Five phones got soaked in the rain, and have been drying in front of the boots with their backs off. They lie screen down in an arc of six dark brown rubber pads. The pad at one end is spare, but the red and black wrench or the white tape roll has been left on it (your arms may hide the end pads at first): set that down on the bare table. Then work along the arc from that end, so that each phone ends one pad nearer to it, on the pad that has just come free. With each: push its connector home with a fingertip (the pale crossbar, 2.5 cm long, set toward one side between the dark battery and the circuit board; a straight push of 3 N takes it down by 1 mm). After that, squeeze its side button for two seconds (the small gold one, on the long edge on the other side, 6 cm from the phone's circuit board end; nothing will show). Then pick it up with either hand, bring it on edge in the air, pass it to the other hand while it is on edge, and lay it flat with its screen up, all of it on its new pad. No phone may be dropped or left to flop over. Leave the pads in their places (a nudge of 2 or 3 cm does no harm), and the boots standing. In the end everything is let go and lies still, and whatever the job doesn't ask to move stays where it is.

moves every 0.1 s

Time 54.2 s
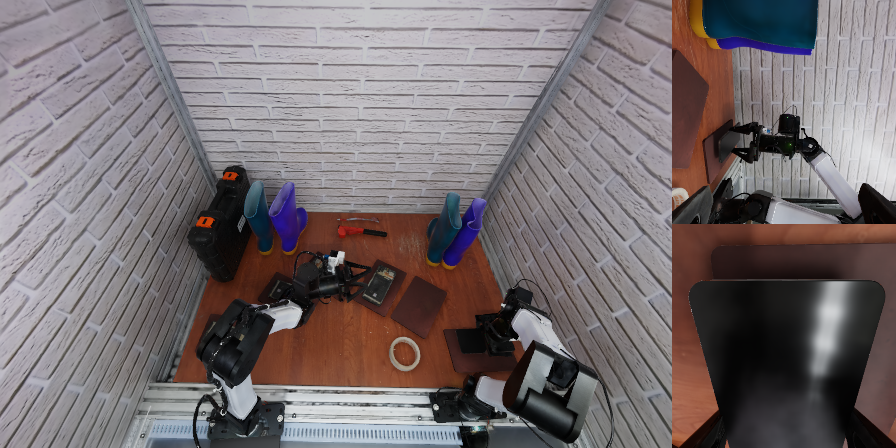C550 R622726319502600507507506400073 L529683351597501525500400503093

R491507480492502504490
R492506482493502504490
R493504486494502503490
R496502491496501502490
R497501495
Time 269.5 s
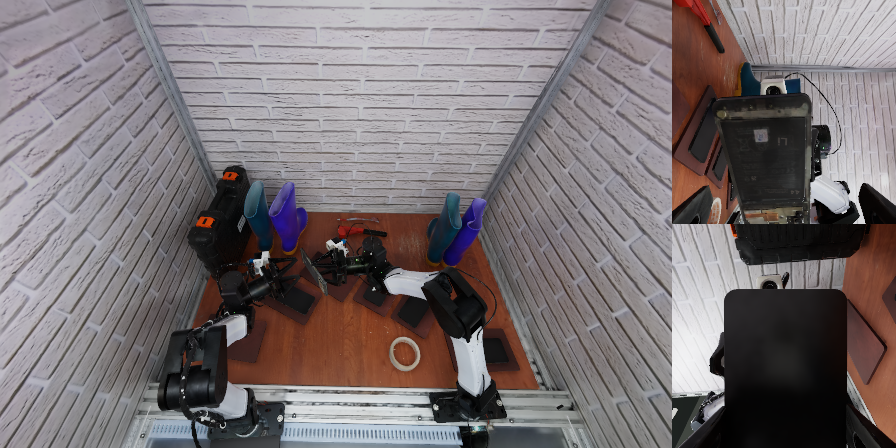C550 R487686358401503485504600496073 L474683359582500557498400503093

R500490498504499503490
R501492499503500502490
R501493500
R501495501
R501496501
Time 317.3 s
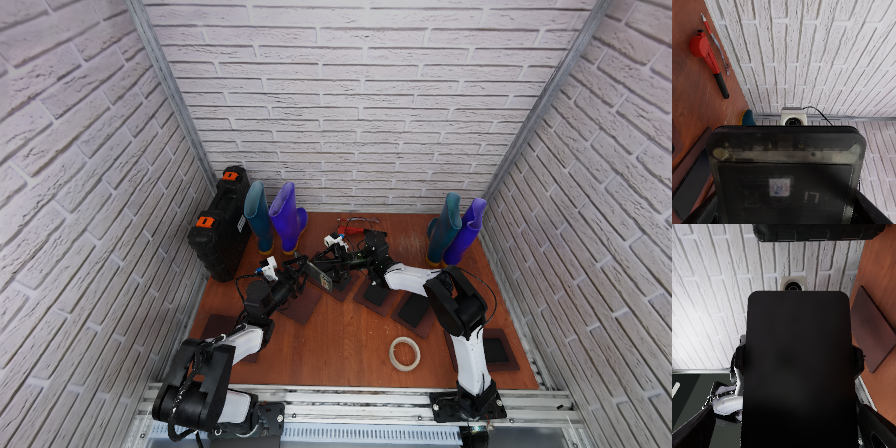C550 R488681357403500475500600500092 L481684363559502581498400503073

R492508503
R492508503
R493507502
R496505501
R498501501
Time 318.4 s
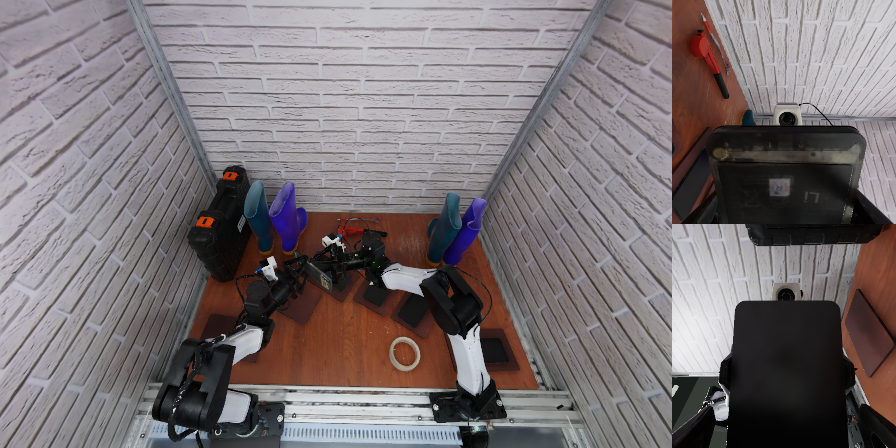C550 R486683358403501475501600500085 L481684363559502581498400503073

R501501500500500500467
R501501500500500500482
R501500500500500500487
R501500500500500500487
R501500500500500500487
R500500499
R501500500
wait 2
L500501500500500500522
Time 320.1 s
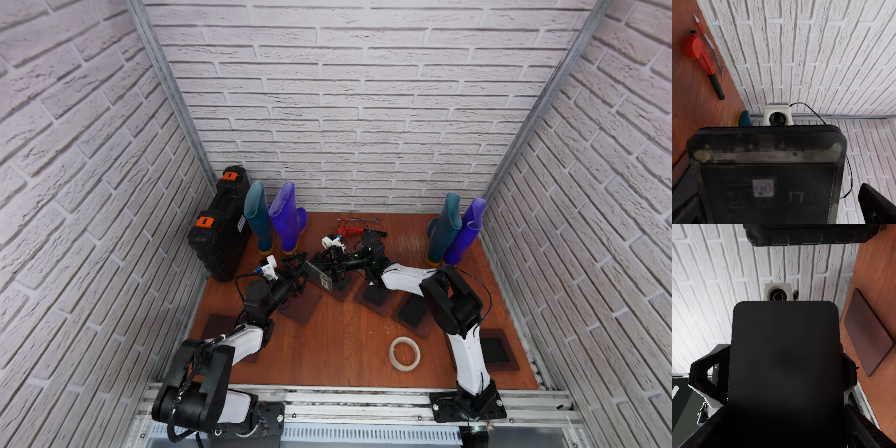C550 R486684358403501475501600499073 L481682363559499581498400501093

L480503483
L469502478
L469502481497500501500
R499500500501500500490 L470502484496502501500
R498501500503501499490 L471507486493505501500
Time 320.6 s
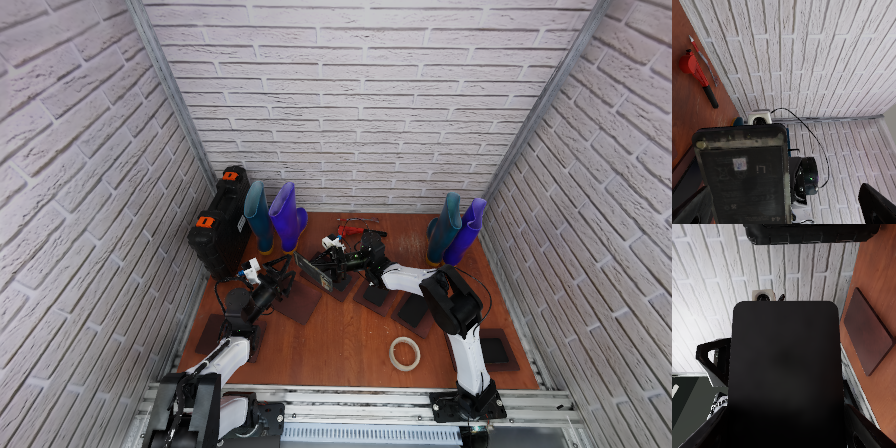C550 R486684357403501475501600500073 L469676358555495583498400496093

R497502500503501498490 L466510488492504501500
R495505501506502497490 L466507489492505500500
R492507500509502495490 L469502490493506499500
R490506500512502495490 L470498492494507499500
R487505499516502493490 L469493493496507499500
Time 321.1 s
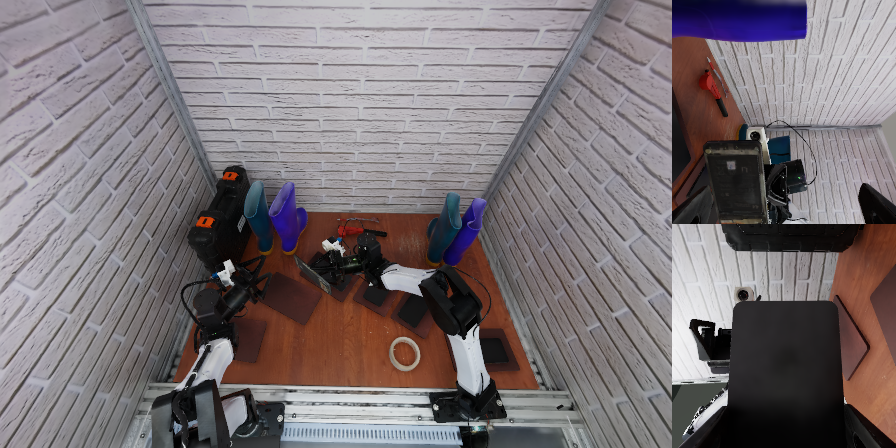C550 R485691358403509478508600505073 L452674355554498584498400499093

R485502499519502493490 L468492493496507499500
R487498500519502494490 L474496494495507498500
R487499500521502492490 L482501495494506498500
R486500501523501490490 L488505496494506497500
R484499501525501489490 L493508497494505497500
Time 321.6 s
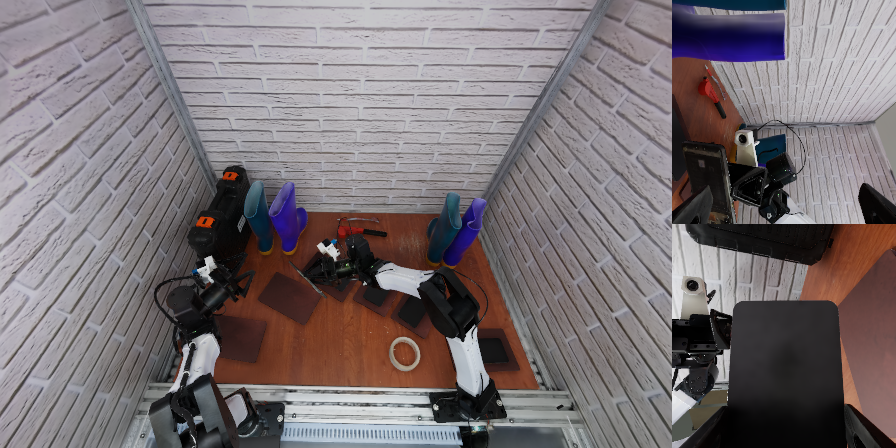C550 R481698358405526485522594525073 L441669354556498583499400498093

R484500500526500488490 L495508498494504497500
R485504499526499486490 L499508499495503497500
R486507500525499485490 L499508500495502497500
R486507502525498484490 L498508500496501497500
R487511502524497484490 L498508501496501498500
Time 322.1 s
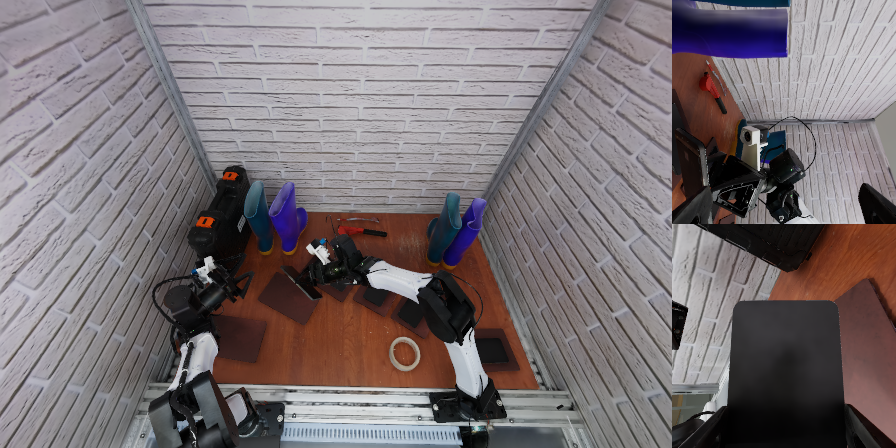C550 R475701358411546495537577551073 L441669353558499581498400500093

R488516502523497483490 L498507501496501498500
R489521501522496482490 L499505500497501499500
R489523501521496481490
R488521502521495481490
R488518502521495481490
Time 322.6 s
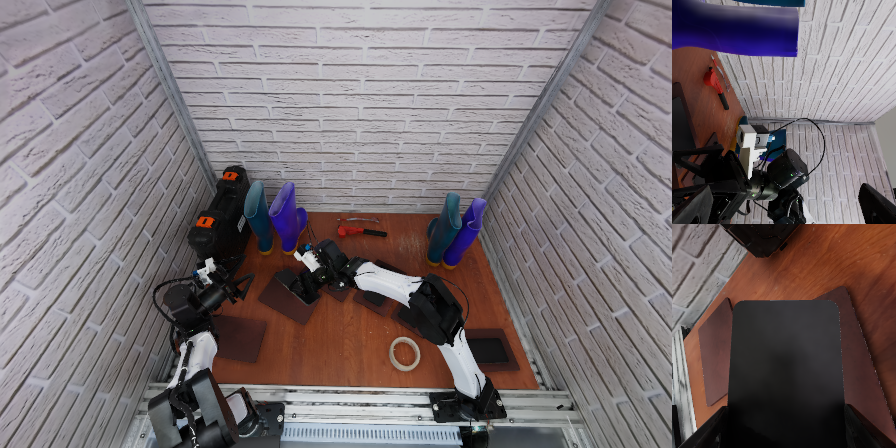C550 R471708358422563504547554569073 L441671353559501581496400504093

R489517502521494482490
R490517502520494482490
R490518502520493481490
R490519503520493481490
R491519502519492481490
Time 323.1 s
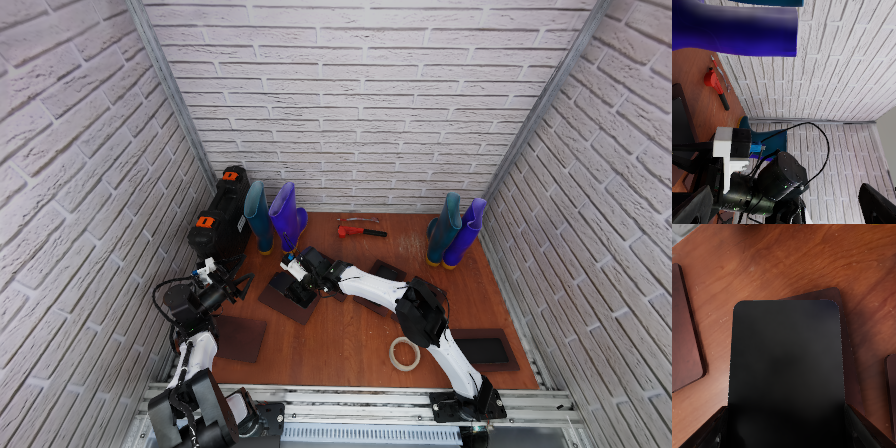C550 R467716358437576516549524584073 L441671353559501581497400503093

R495513501513494486490
R497512501509496490490
R499510502507498493490
R497509502506498495490
R494507501505498497490
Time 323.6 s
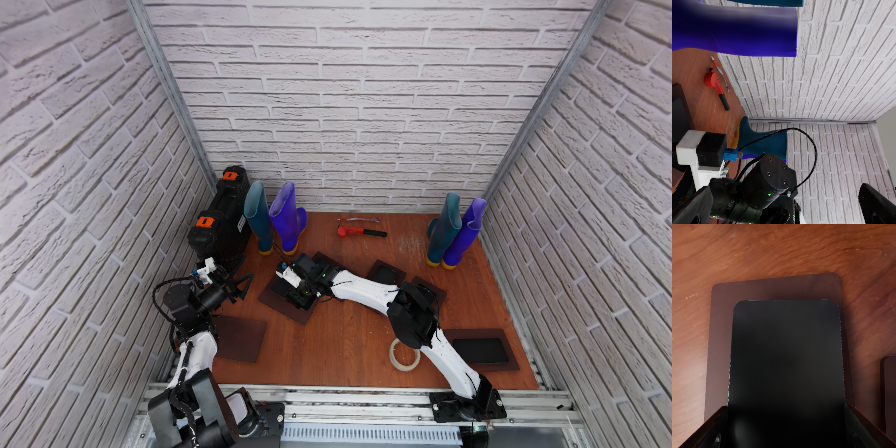C550 R467723359448583523546505588073 L441671353559501581497400503093

R492506499504498498490
R491503499503498499490
R490502500503498500490
R490501501503499500490
R491499500503499500490
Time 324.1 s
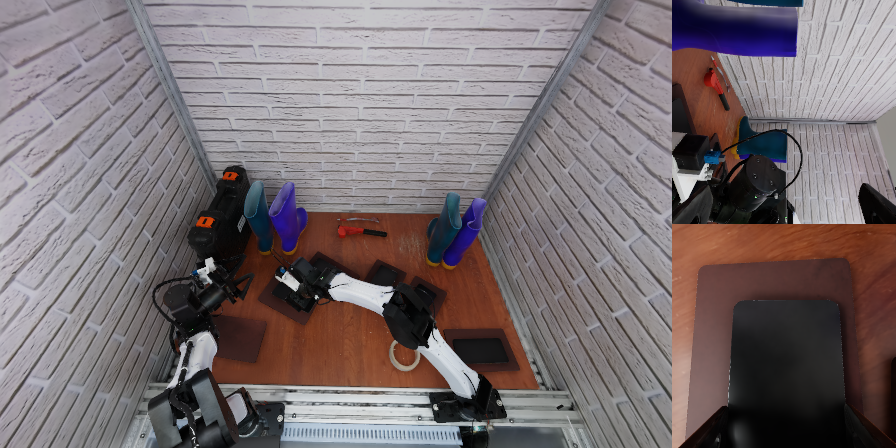C550 R467728359451584524545500589073 L441671353559501581497400503093

R491496500
R491494499
R491493500
R491493500
R491493499
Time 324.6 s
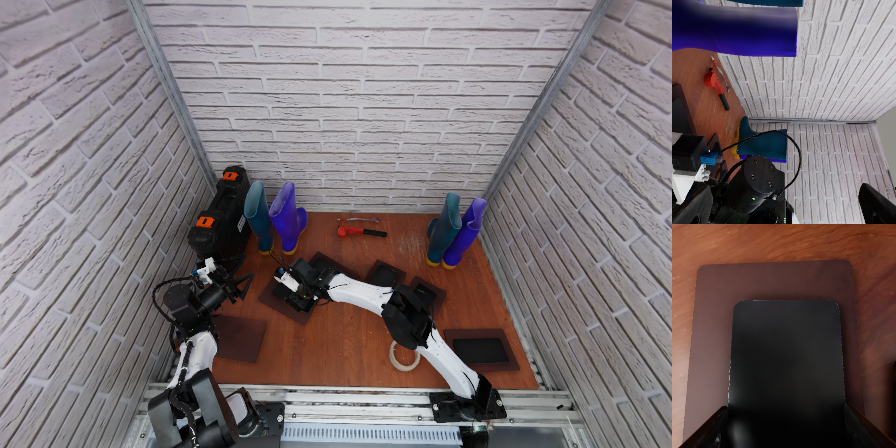C550 R466727359451584525544499590073 L441671353559501581497400503093

R493494499
R496497498
R498500499
hold
hold
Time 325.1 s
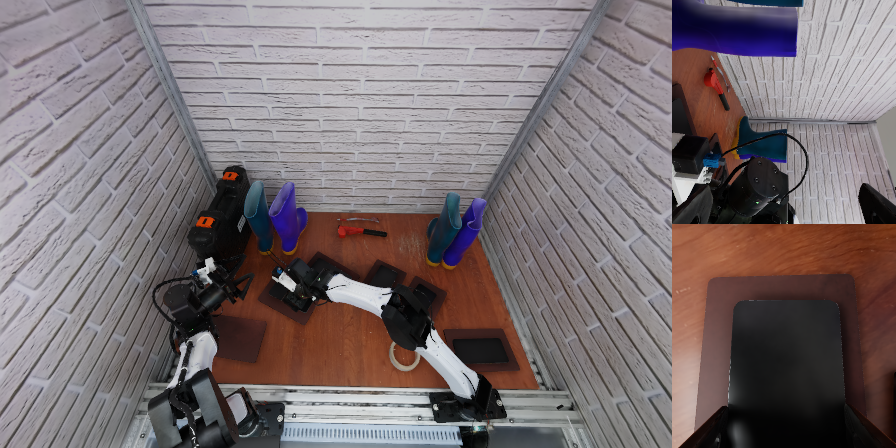C550 R464726358450583525544499590073 L441671353559501581497400503093

hold
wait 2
R499502500
R498504500
R496507500
R495509499
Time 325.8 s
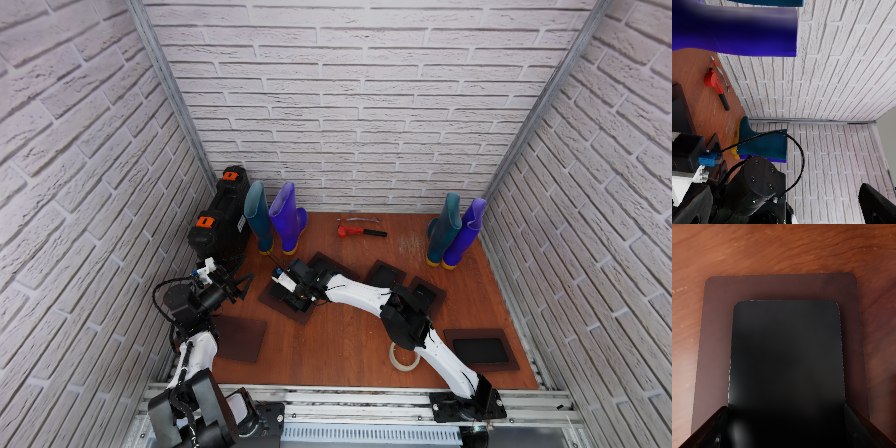C550 R464728359450583525544499590073 L441671353559501581497400503093

R495510499
R496509498
R497506499
R497506499
R497506499
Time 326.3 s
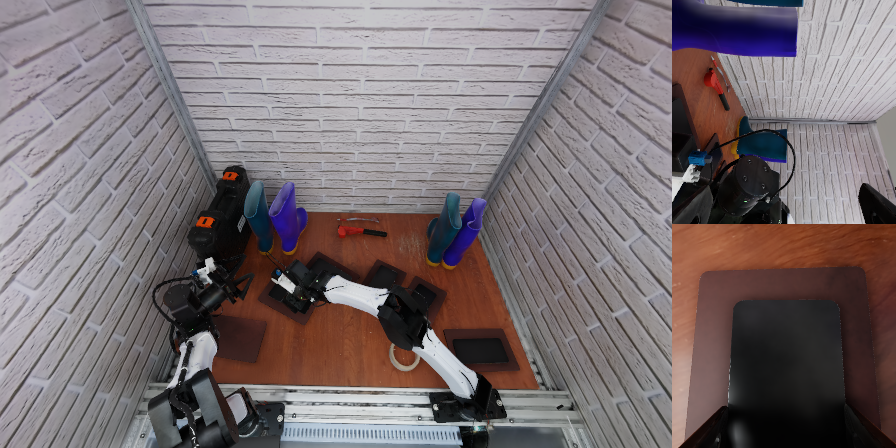C550 R463730359451583525544499590073 L441671353559501581497400503093

R497506499
R498506498500500501514
R498506498500500501513
R498506498500500501511
R501509497
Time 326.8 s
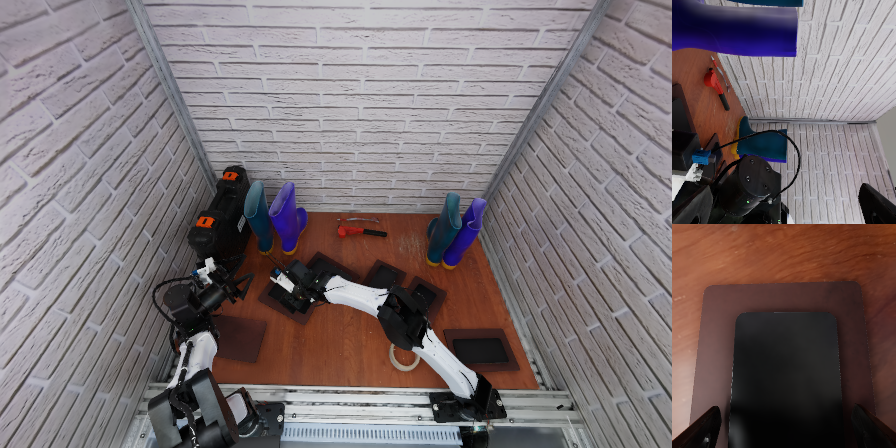C550 R461728359448581526544499590085 L441671353559501581497400503093

R504510496
R505511496498500497500
R508506495498500497508
R510498494499500498508
R518482490499500498505
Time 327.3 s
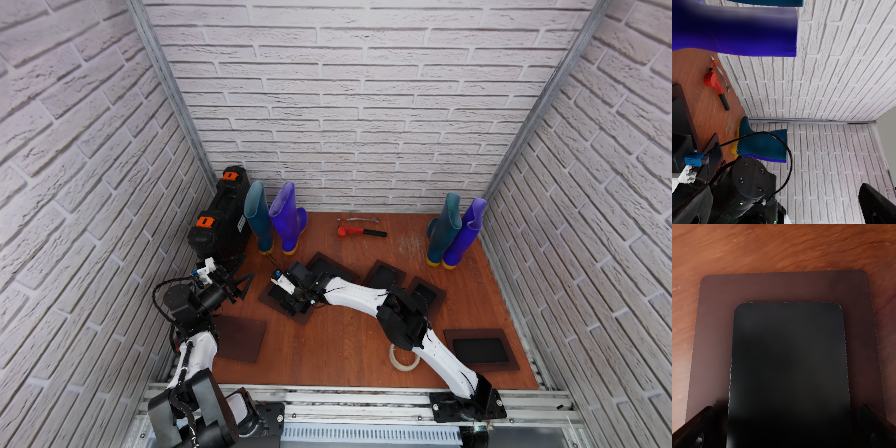C550 R463731358449582526544499590092 L441671353559501581497400503093

R524463487
R533447483
R533431484
R521438491502499502500
R512454497502500503500
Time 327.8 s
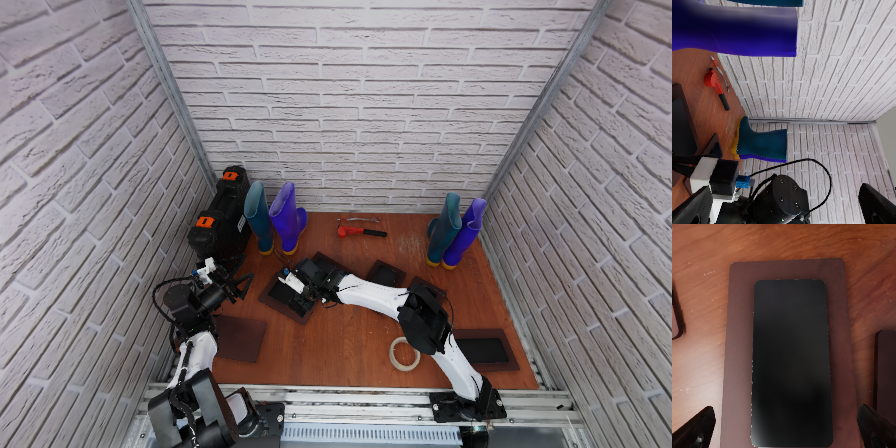C550 R472716353450583525544500590092 L441671353559501581497400503093

R507477499
R508491499
R507492499
R506490500
R505489501
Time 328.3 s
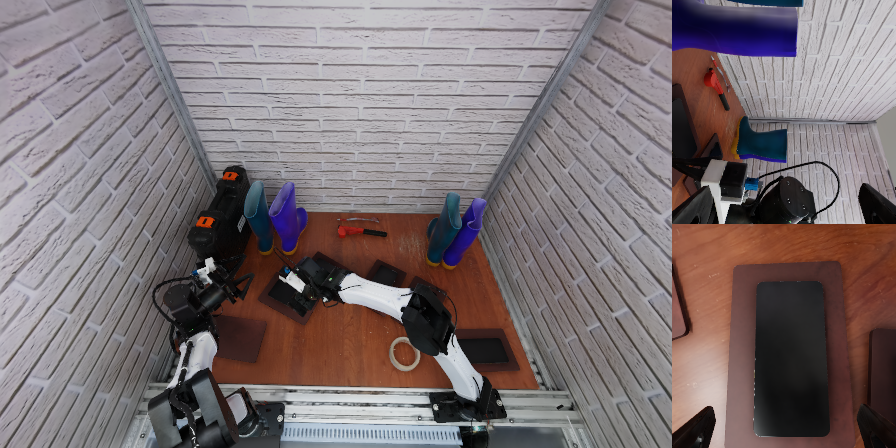C550 R473716352451584525544500590092 L441671353559501581497400503093

R503488501
R501487501
R499490501
R499496501
hold
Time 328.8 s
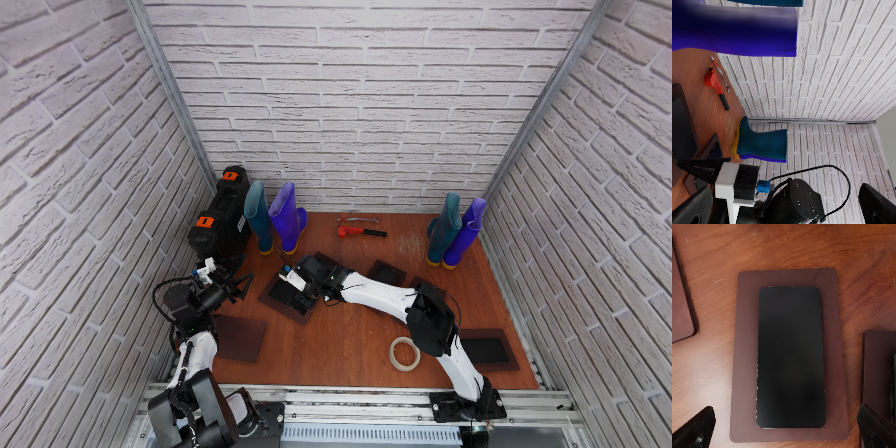C550 R473712352450583525544499590092 L441671353559501581497400503093

R499502500
R499502500
R499502500
R499502500
hold
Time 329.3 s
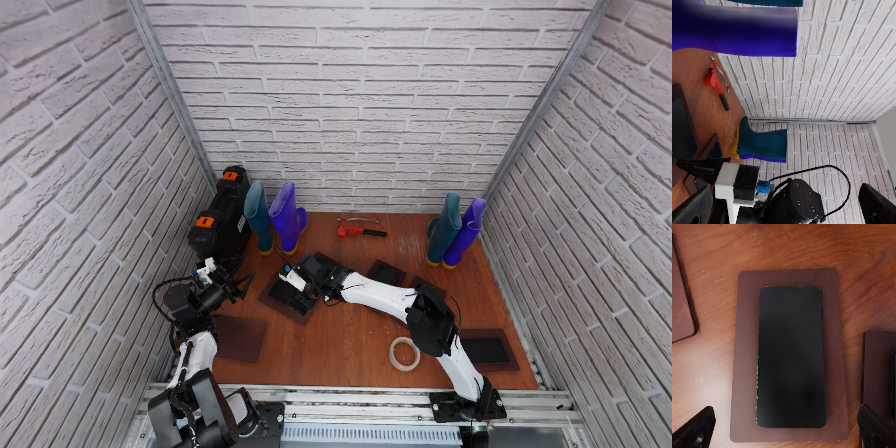C550 R473712352450583525544499590092 L441671353559501581497400503093

hold
hold
hold
hold
hold
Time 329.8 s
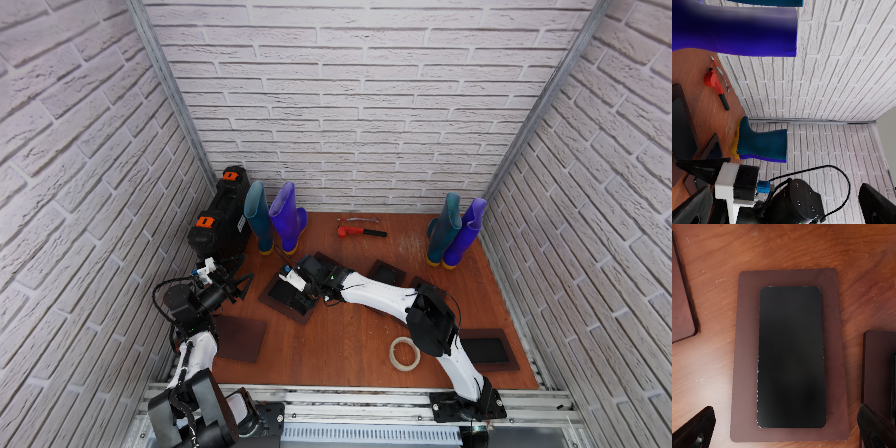C550 R473712352450583525544500590092 L441671353559501581497400503093

hold
hold
hold
hold
hold
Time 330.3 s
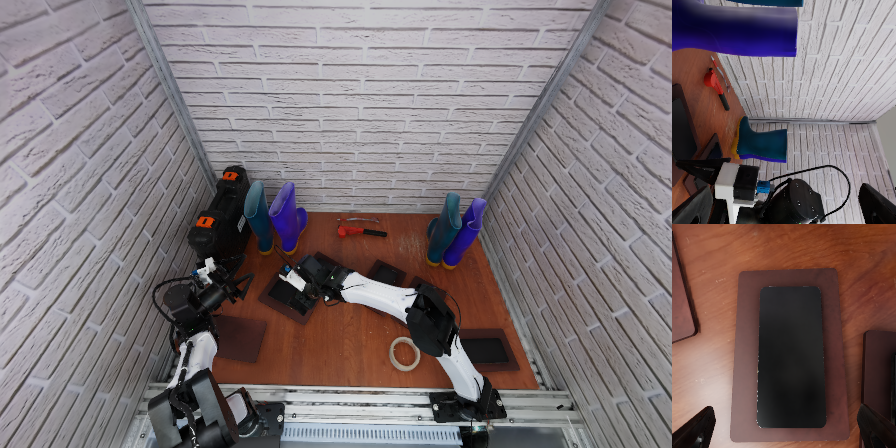C550 R473712352450583525544500590092 L441671353559501581497400503093

done
